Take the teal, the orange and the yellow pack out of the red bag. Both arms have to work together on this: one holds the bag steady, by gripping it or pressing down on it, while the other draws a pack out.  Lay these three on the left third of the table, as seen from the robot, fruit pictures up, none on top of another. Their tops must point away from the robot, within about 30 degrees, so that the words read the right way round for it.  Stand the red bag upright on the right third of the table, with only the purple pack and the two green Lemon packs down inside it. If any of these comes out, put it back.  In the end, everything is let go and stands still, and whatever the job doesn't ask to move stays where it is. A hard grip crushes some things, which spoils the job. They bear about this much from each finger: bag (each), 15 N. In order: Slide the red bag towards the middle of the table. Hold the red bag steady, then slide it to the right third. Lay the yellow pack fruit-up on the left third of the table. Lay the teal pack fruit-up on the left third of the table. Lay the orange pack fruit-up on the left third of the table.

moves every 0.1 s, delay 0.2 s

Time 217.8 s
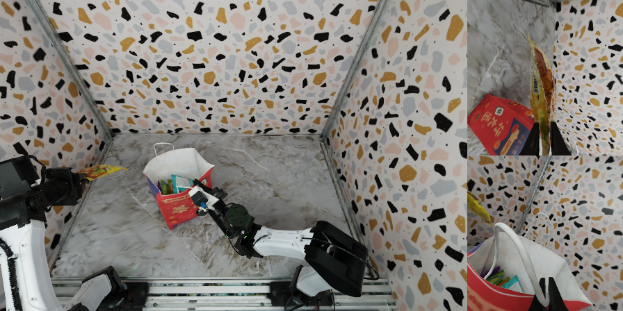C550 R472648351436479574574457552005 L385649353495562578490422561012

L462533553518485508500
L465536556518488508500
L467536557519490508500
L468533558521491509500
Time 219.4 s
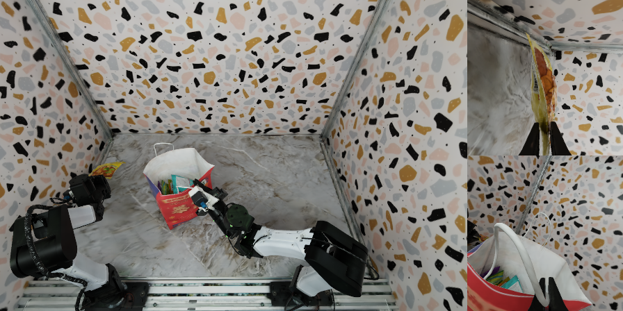C550 R472648351436479574574457552005 L366693386471538587487408536012

L499500502
hold
hold
hold
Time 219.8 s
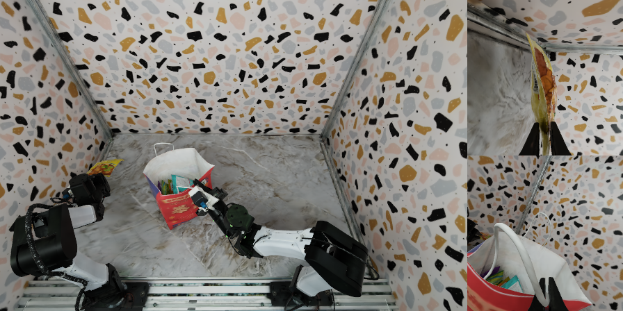C550 R472648351436479574574457552005 L366693387470537588487407535012

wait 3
L500511501501501500500
L500523501503501501500
L501533500504501501500
L502535497505501502500
L501527499508501503500
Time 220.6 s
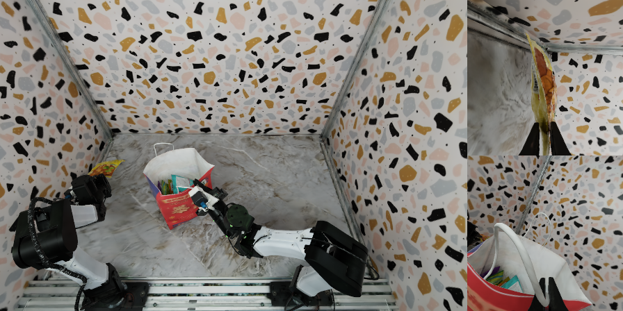C550 R472648351436479574574457552005 L366700387470538588487407535012

L500519501511501504500
L501510500509501503500
L502504497505501502500
L502499496502501500520
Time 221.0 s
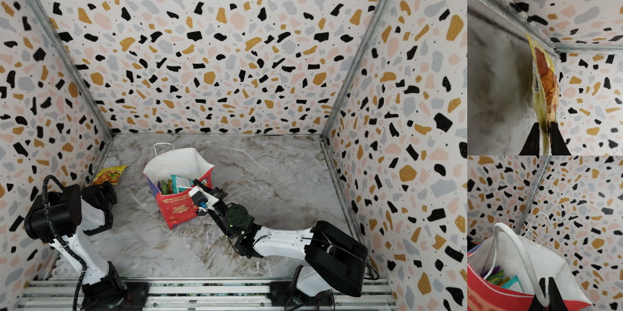C550 R472648351436479574574457552005 L365710388469531590490405529012

L502499496501501500520
L506501486500501500511
L509502476
L512499468498501499508
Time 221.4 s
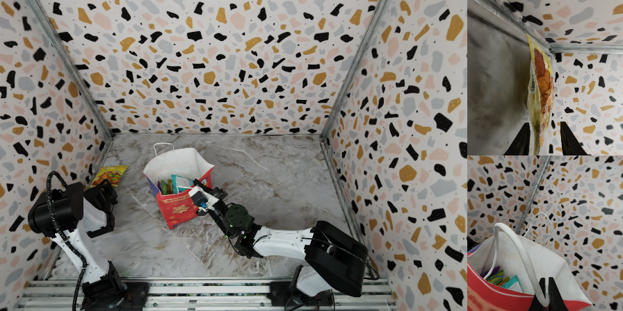C550 R472648351436480574574457552005 L366710387469529591490404527031

L511489469500501501508
L510471472500502506500
L510464473498504511500
L511457471493506515500
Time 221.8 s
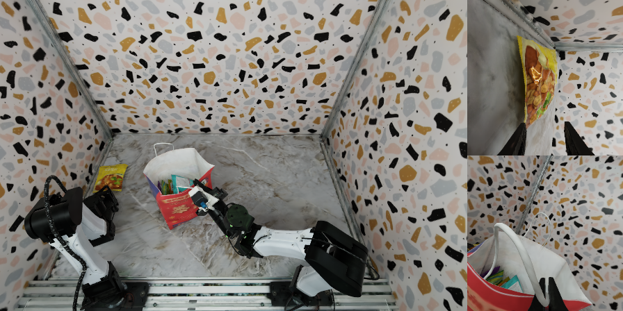C550 R472648351436480574574457552005 L370704378468526591493404525038

L512461469487507516500
L518477470481509510500
L523495472475510502500
L527507476471512496500
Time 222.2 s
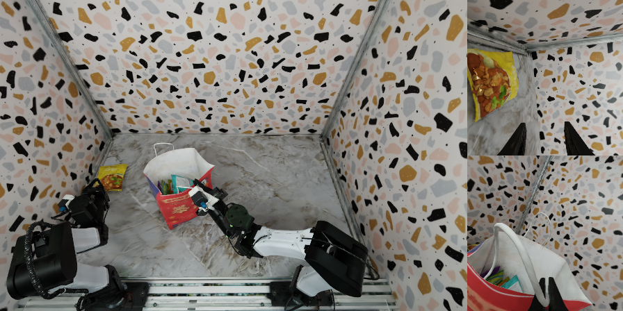C550 R472648351436480574574457552005 L372678371469515594511403519038

L530505477470514493500
L535499473469515492506
L540493470469517491506
L546485466468519490500
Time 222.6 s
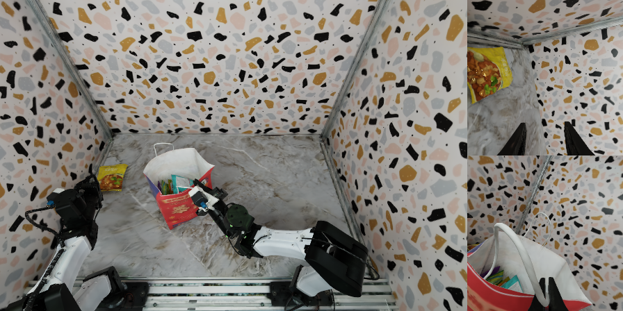C550 R472648351436480574574457552005 L377668367476528593513406531041

L550481461467520490500
L555482461467521490500
L558486461467522491500
L563497466468523493511
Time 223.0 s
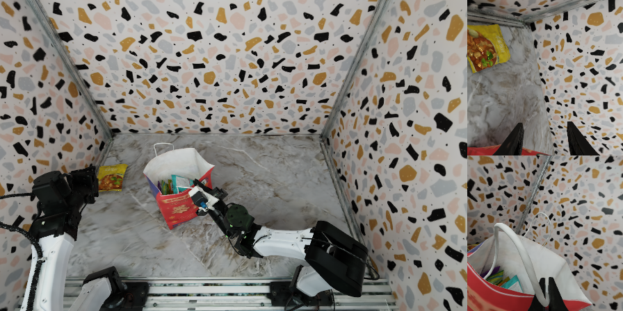C550 R472648351436480574574457552005 L390649361494544590515412544044

L565503470470523495511
L568509477473522497505
L565511484477520499500
L562512491480518501500
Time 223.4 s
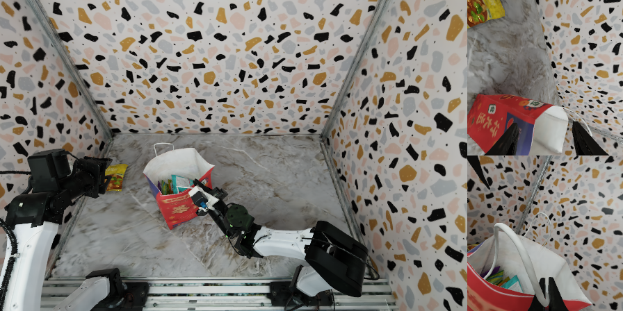C550 R472648351436480574574457552005 L412641357520561577526421555054

L559509495483517503500
L555510499483513505500
L551513502484510506500
L537532506479499511500
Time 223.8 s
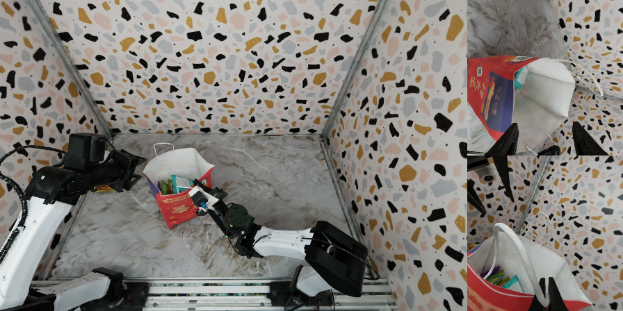C550 R472648351436480574574457552005 L439641359538571559543430557054

L523549508474490515500
L512562508471484518500
L505565505469482520500
L495545497478486516500
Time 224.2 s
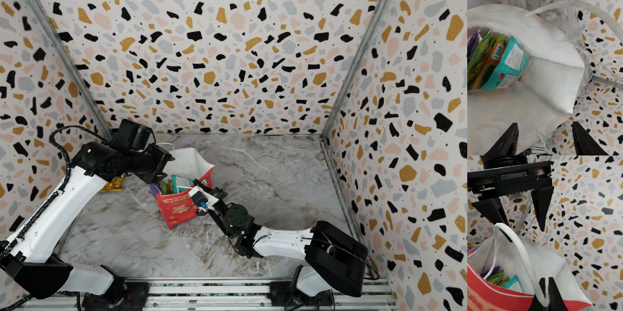C550 R472648351436480574574457552005 L452651365531584545548446569054

L488524490486490511500
L482507484492493507500
L484501485494496506500
L485500486495497505500
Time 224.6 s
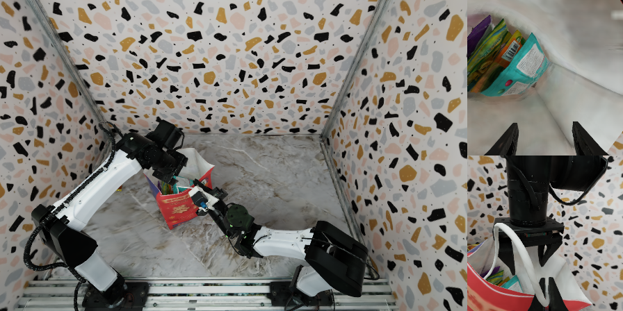C550 R472648351436480574574457552005 L455663367518592534545462581054

L486500486495498505500
L488501487496499504500
L491500489497499503500
L494499493
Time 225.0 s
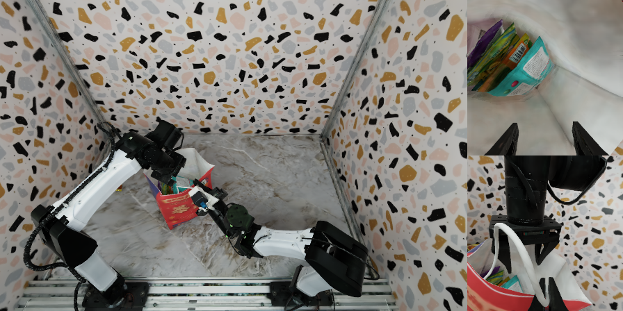C550 R472648351436480574574457552005 L452663365515594532544465583054

L496500496
L498502498
hold
hold
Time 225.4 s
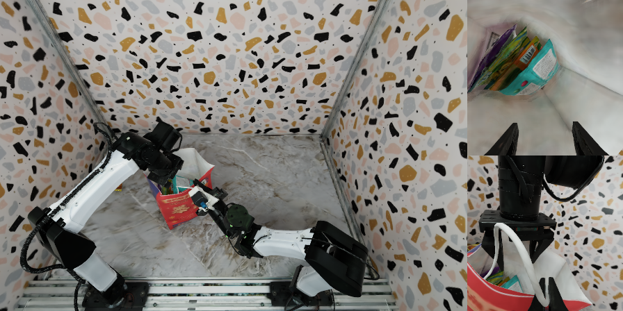C550 R472648351436480574574457552005 L451662363514594531544467583054

hold
L503517501496503506500
L506532502493505511500
L505539500491513516500
L503541499490521518500
L497535496490526519500
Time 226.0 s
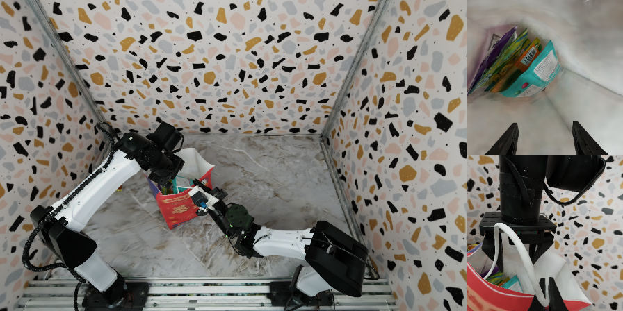C550 R472648351436480574574457552005 L452666364509596528549471583054

L494529494491529519500
L493527492490531519500
L492528491489532520500
L493531491491531516500
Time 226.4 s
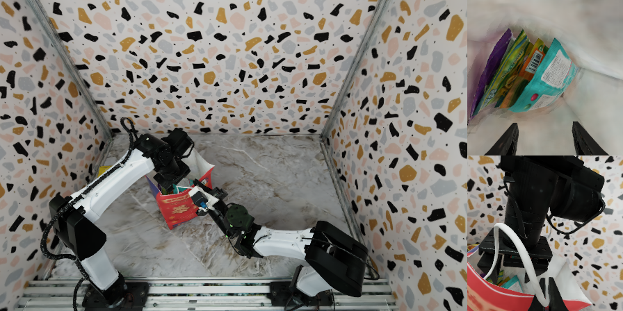C550 R472648351436480574574457552005 L451674363498598520573488567054

L495534491493529512500
L498536493496527506500
L503531497501525499500
L508519499505521493500
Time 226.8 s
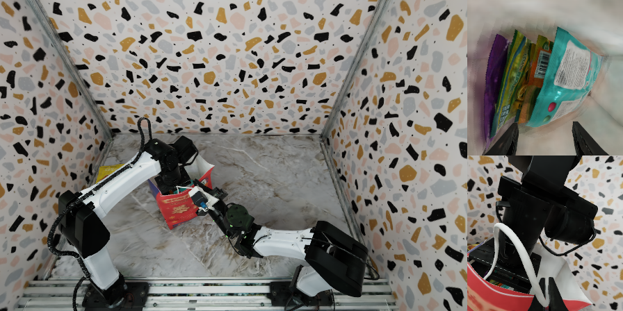C550 R472648351436480574574457553005 L448684361491599515588501547054

L516506507509517487500
L524493515512514483490
L528490519513512480490
L529490520513514482476
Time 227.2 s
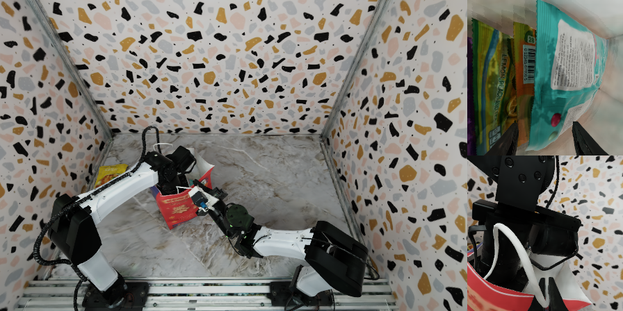C550 R472648351436480574574457553005 L450687360501598521594492534050

L529491520513517484481
L527493518511515488490
L521495513508511491500
L514496509505507494500
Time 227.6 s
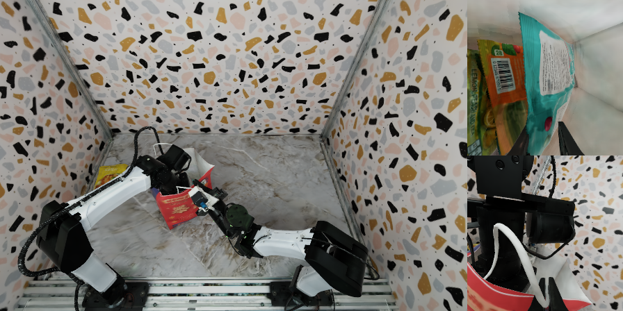C550 R472648351436480574574457553005 L455686364516594529595477522026

L510497506503505495500
L508497504502504496500
L507498504502504496500
L506498503501503497500
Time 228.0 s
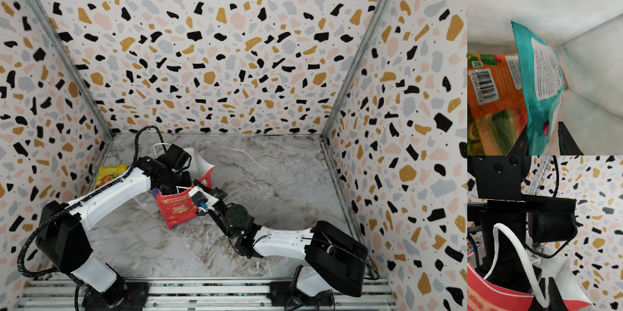C550 R472648351436480574574457553005 L457685366520593531595474518026

L504499502
L502499501
hold
hold
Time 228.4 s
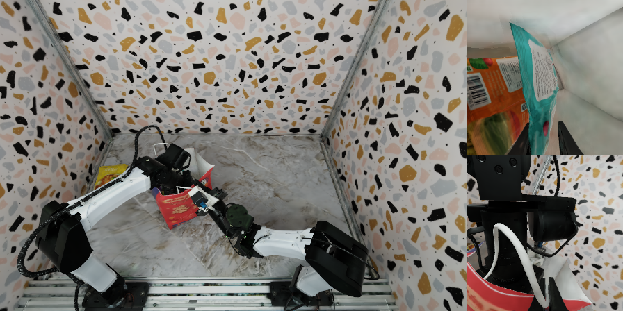C550 R472648351436480574574457553005 L459685367523592532595471515026

hold
L500500500500499501487
L499500500500499501487
L499500500500499500493
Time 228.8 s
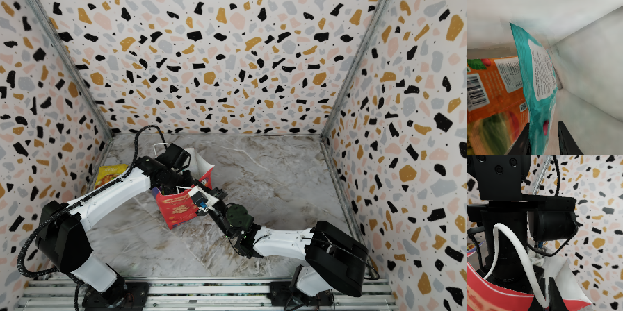C550 R472648351436480574574457553005 L459685367524592532595471514020

hold
hold
hold
L500500500500499500495
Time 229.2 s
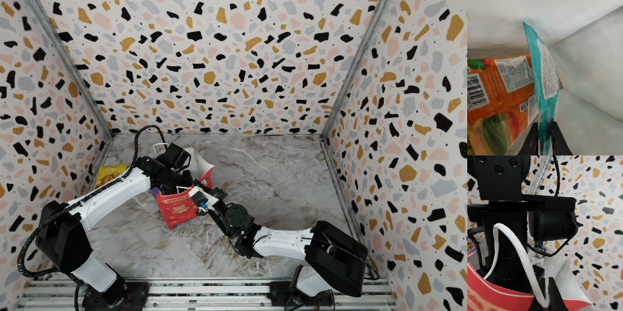C550 R472648351436480574574457553005 L459685367524592532595471514014

L500500500500500501495
hold
hold
hold
hold
